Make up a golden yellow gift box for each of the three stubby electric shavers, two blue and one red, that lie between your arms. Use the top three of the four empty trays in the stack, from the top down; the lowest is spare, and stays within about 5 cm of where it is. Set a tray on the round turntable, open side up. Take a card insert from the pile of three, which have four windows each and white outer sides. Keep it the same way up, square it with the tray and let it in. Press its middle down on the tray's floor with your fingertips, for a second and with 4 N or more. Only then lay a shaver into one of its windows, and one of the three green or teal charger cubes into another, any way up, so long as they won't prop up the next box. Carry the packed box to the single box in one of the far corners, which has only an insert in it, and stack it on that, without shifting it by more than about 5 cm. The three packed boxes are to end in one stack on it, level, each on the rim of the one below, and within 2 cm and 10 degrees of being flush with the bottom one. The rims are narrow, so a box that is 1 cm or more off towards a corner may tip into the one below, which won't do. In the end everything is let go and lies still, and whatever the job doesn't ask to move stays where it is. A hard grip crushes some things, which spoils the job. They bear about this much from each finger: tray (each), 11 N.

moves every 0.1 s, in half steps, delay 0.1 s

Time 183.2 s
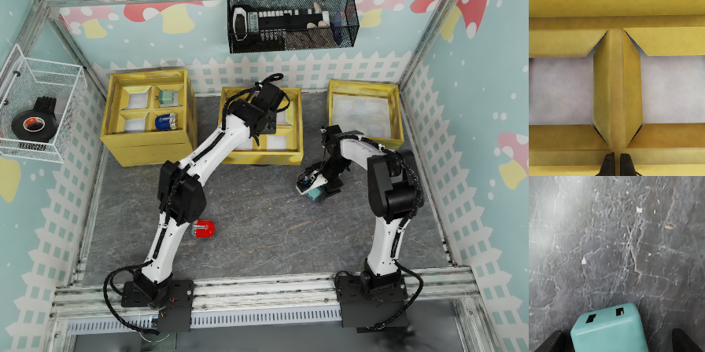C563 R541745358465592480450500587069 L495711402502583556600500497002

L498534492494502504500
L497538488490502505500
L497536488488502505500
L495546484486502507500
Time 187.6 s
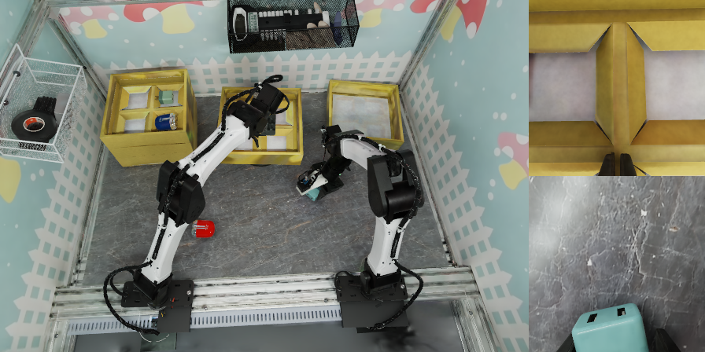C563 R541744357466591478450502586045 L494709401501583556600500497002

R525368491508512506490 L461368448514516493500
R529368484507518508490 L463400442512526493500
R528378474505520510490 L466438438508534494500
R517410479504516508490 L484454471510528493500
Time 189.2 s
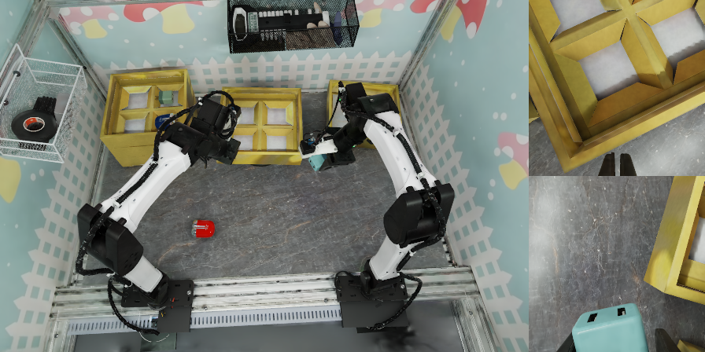C563 R536695360455589498476490597045 L474697369525587543588498453002

R454462537502528508490 L491464475512534493500
R447480543502530508490 L488476469510538493500
R432482558506532508490 L478490459508540494500
R444480557510526507490 L488482469510532495500
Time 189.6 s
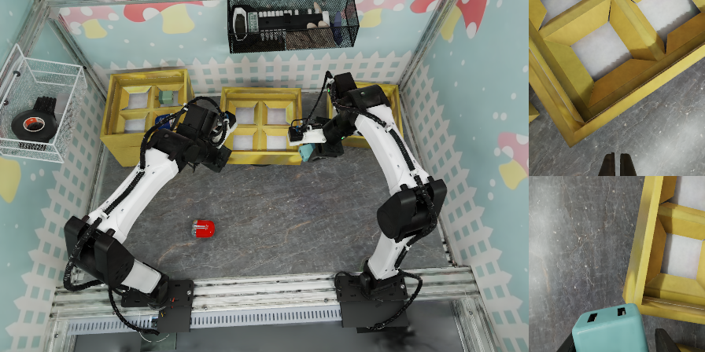C563 R528691364453588501486491599045 L470697364531587539581498442002

R450484567512524507490 L492482469510534495500
R453490575512524505490 L492488467510538493500
R443496585512522503490 L480500461508540494500
R454496569512518503490 L486492471510534495500
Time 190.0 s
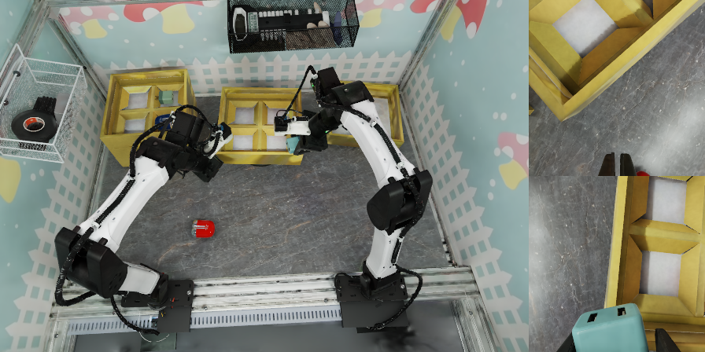C563 R520693371452588505495491599045 L466700358535588533573497431002

R456500569510516503490 L490494471510536495500
R459502574510516503490 L490498467510540493500
R451506585510514501490 L480510459508542494500
R462528564504510498490 L475516452508548494500
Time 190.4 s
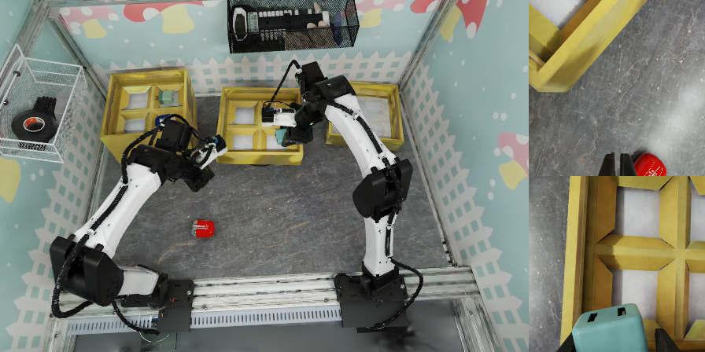C563 R512696381453588508499490600045 L461705352538588527562496422002

R477542541500508496490 L475520448510552495500
R493534522498508496490 L482512459510548493500
R497532518498508496490 L485514457512550495500
R497538518496506494490 L483518455512552493500
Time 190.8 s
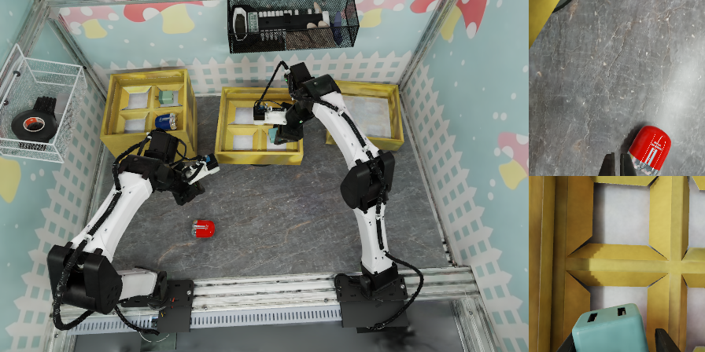C563 R509704386455589506501494600045 L454713343542590516545495411002

R497538518496506494490 L484516459510546493500
R497540516496504494490 L481518457510546493500
R497534516498504494490 L479522457512550493500
R497520516500504496490 L482518459510546493500
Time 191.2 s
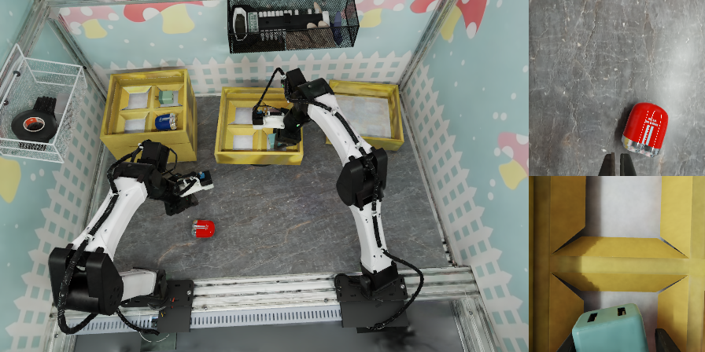C563 R509712386458591501501500600045 L449719337543590508529495405002

R495508514 L486518463510544493500
R495498514504504498490 L494514470512540493500
R497492514506504500490 L494516472510536493500
R497490514506504500490 L495512476508530493500
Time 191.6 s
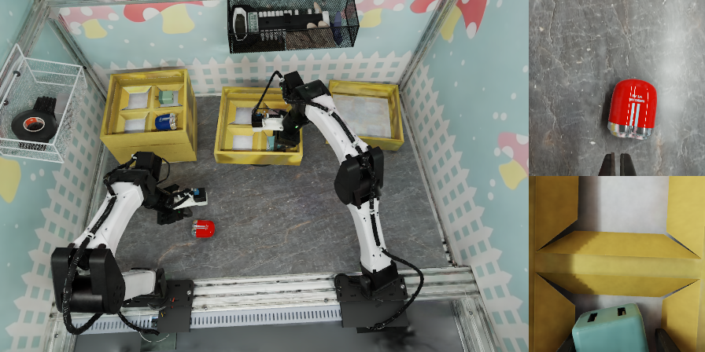C563 R508715387460592499501502600045 L444726329543590500510495401002

R497490514506504500490 L499504486510524493500
R497490514506504500490 L504504492508518493500
R497490512506504500490 L508504494508514493500
R498492508504504500490 L510504499508510493500
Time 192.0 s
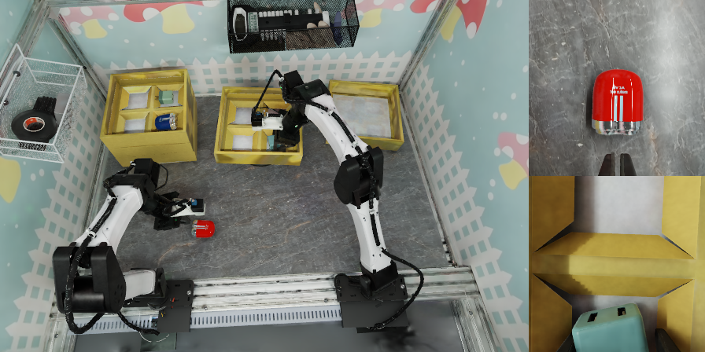C563 R508714387460592500502501600045 L443728327543590497501496400002

R498496506 L510504503508508493500
R498496506 L512502507508508493500
R498494506 L511502509508508493500
R498496504 L511500509508508493500
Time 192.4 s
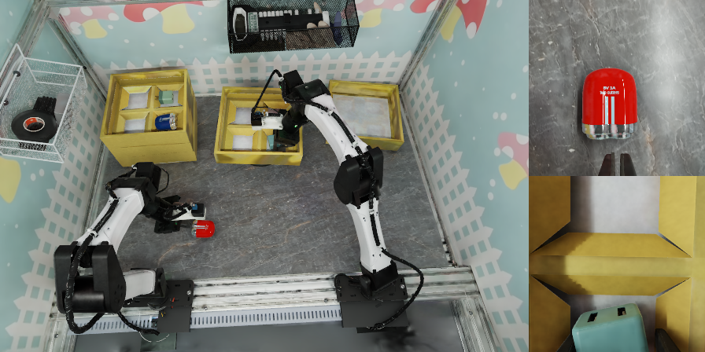C563 R508714387461592501504501600045 L443731325543590496498496400002

R498496502 L511496509506506492500
L511492509506504492500
L509490509506504492500
L509490509506504492500
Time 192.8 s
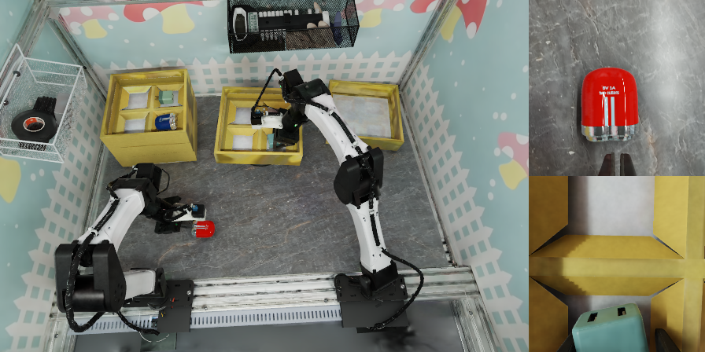C563 R508713388460592502504500600045 L443732325543590496497496400002

L509490509506504492500
L512490507504504492500
L510490507504502494500
L506492504
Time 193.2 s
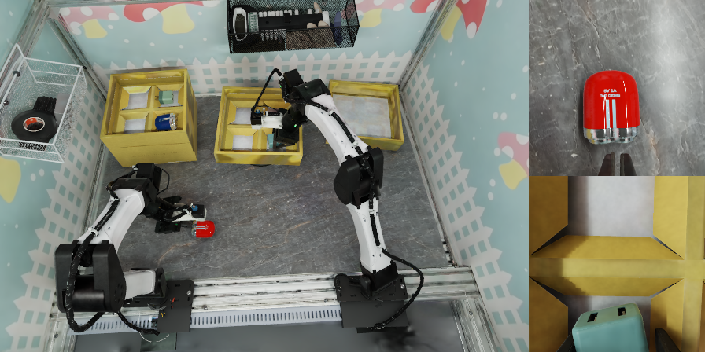C563 R508713388460592502504500600045 L444732325544590496496498400002

L504494506
L502494506
L500496504
L500496504
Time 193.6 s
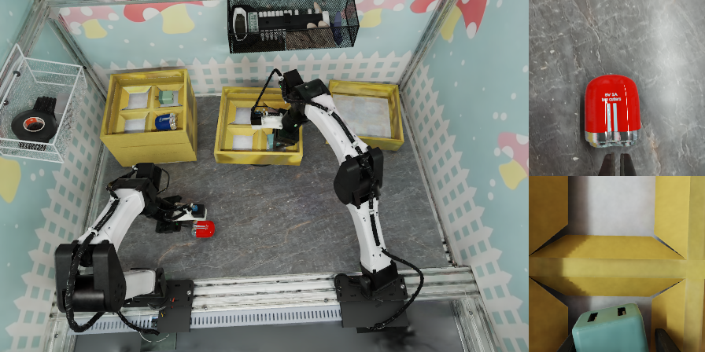C563 R508714388460592502504500600045 L444731326546589496495498400002

L500496504
L500496504
L498496504
L498498504
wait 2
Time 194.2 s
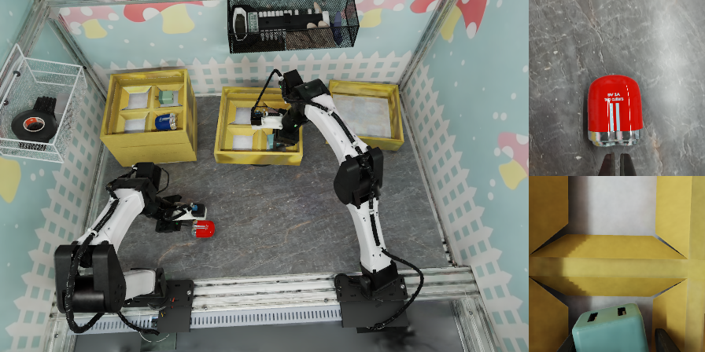C563 R508714388460592501504500600045 L445731326546589497495499400002

hold
L500500500500500500540
L500500500500500500540
L500500500500500500540
L500500500500500500538
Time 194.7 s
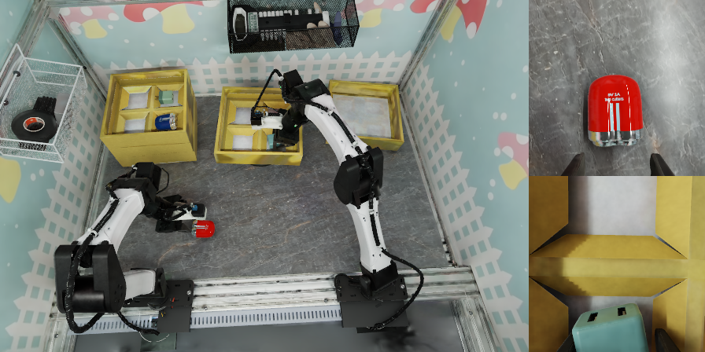C563 R508714388460592501504500600045 L445731326546589497495499400046

L500500500500500500528
L500500500500500500510
hold
hold
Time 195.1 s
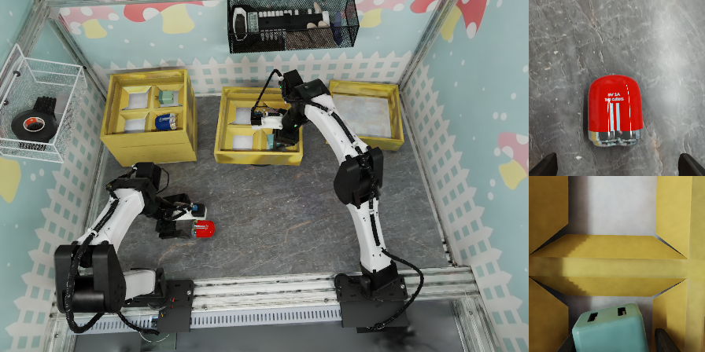C563 R508714388460592501504500600045 L445731326546589497495499400078

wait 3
L506520500500498500500
L514538501500496500500
L520552499
L523558491494496500500
L520552495494494500500
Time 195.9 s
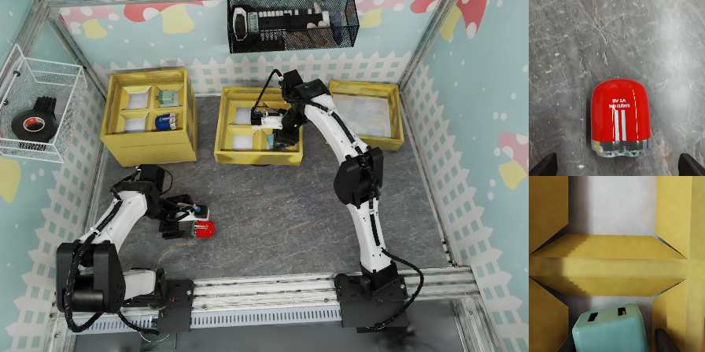C563 R508714388460592501504500600045 L447735327546589499495501400078

L516544497496494500500
L514536497496494500500
L510534493496496500500
L511532491494496500500
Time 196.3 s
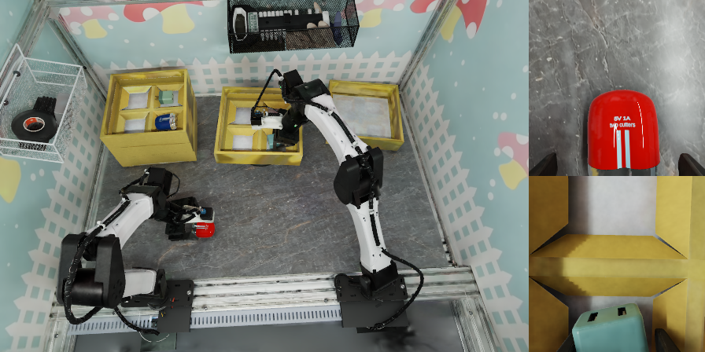C563 R508714388460592501504500600045 L449740328546589500496502400078

L511532489494496500500
L511532487494498502500
L509530487494498502500
L505526486492498502500
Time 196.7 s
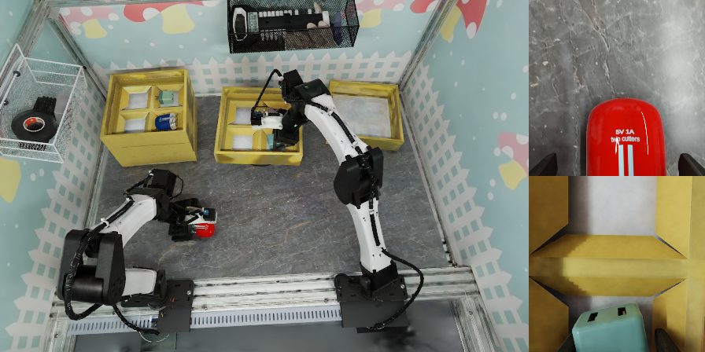C563 R508714388460592501504500600045 L450742328546589500496502400078

L501522486492496502500
L499520486492496502500
L499518484492498502500
L499518482492498502500
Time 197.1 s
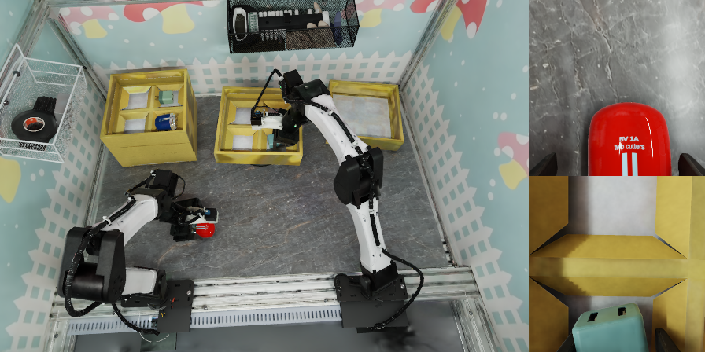C563 R508714388460592501504500600045 L451743328546589501497503400078

L499518480492498502500
L499514484492498502500
L499508490
L498504498
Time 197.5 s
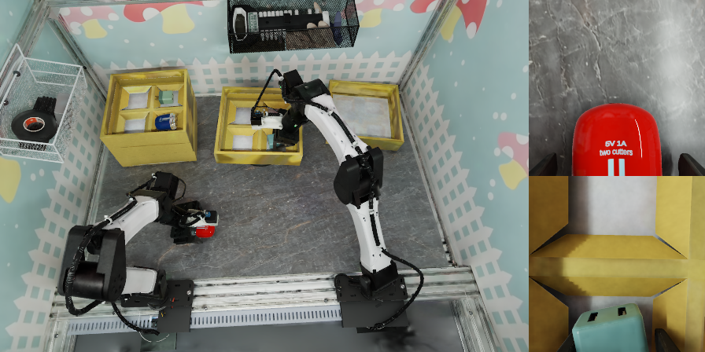C563 R508714388460592501504500600045 L451744326546589498498499400078

hold
hold
R500500500502500500514 L500500500500500500467
R500500500502500500512 L500500500500500500467
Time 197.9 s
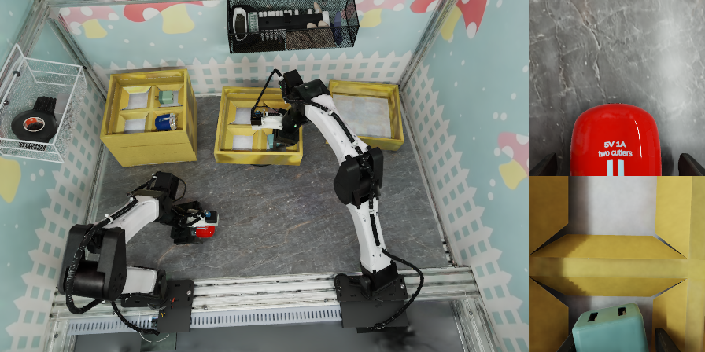C563 R508714388460592501504500600046 L451745326546589498498499400071

R500498502502500500509 L500500500500500500482
R500496504 L500500498500500500490
R500498504 L500500498500500500490
R500498504 L500500498500500500490
R504474504508500504500
R510452503514500507500
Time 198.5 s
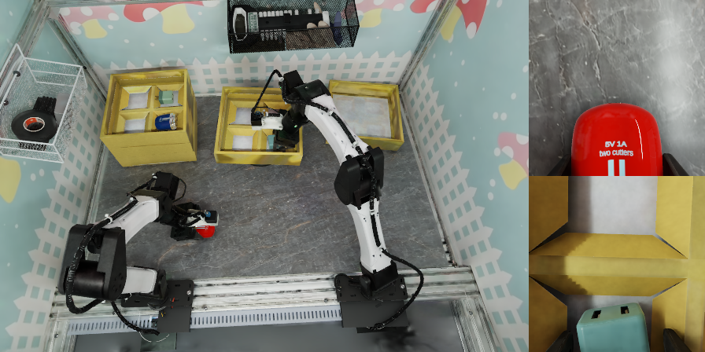C563 R508714388460592502504500600057 L451745326546589498498499400055

R516422501519500511500 L496478500
R522402501525500516500 L492454500
R534400494521506513500 L495416510
R551408489511512509500 L500382526506502498490
